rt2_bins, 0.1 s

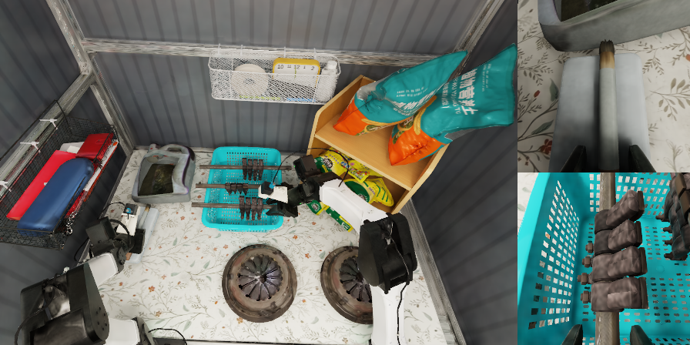R 413 -7 109, 1 72 -69, 100 5 7, 35. L 327 431 50, 73 8 -67, -4 -99 -16, 32. Camera -47 17 871, 62 2 -78, 6 -100 2

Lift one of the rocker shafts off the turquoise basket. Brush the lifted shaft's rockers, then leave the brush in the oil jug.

0 128 127 129 128 128 128 255 128 128 128 128 128 128 255
